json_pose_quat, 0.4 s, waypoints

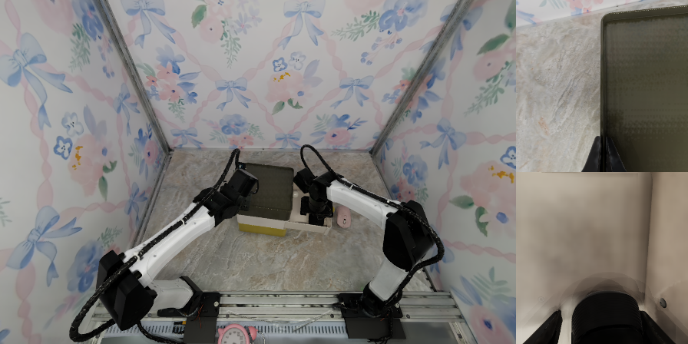R 303 -154 101, 16 -19 -97, -17 -97 16, 69. L 309 151 223, 69 -2 -72, -14 -98 -11, 5. Camera -112 85 859, 64 -1 -77, 0 -100 1
{"right": {"position": [0.303, -0.154, 0.101], "rotation": [0.088, 0.989, -0.079, 0.090], "gripper": 0.069}, "left": {"position": [0.309, 0.151, 0.223], "rotation": [0.025, -0.925, 0.084, -0.371], "gripper": 0.005}}

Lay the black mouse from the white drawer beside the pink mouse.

{"right": {"position": [0.287, -0.149, 0.103], "rotation": [0.069, 0.994, -0.062, 0.058]}, "left": {"rotation": [0.026, -0.925, 0.084, -0.371], "gripper": 0.000}}
